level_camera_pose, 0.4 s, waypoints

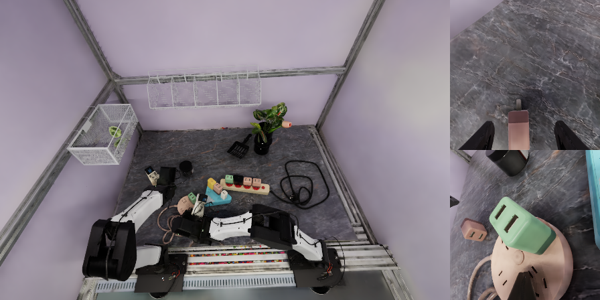R -190 834 313, -39 56 73, 81 59 -3, 0. L -335 793 410, -47 73 49, 73 1 68, 58. Camera 876, -3 78 62, 100 3 0
R453709328461556573581559497000 L416698353453573549573501568058

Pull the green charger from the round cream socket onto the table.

R454711328463559572583555497000 L430693345466589530572504569059
